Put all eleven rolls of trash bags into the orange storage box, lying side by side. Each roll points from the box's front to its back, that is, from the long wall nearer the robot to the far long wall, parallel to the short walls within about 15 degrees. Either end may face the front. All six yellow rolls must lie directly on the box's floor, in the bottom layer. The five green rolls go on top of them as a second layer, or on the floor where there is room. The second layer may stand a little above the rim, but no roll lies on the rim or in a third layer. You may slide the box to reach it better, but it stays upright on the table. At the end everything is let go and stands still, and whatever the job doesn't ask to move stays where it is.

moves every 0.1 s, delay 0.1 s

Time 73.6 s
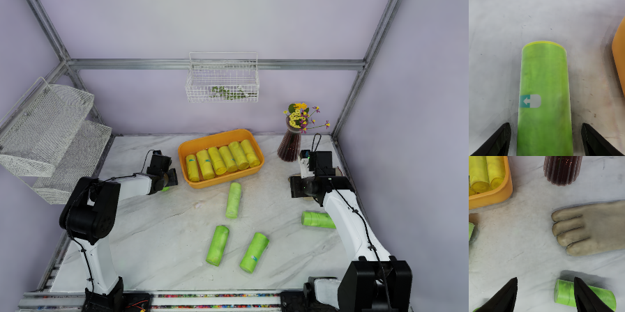C552 R560682359496583556600500507058 L428719391485578561597501522070

L500502498
L500502498
L500502498
L500502498
L500502498
L500502498
L500502498
L500502498
L500502498
L500502498
L500501498
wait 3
L500501499500500500460
L500501500500500500460
L500501500500500500478
L500501500500500500493
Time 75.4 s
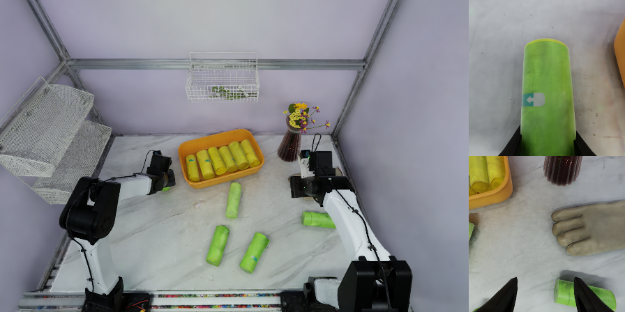C552 R560682359496583556600500507058 L428719391485578561597501523037

L500487500500500500480
L500473500500500500480
L503448500501500499481
L505424501502499499481
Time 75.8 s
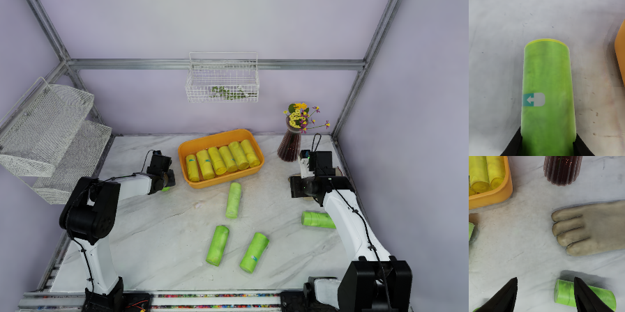C552 R560682359496583556600500507058 L428718390484580558597503523035

L520408510507497497481
L534402517511496495490
L553428518511495495490
L564456514509494495490
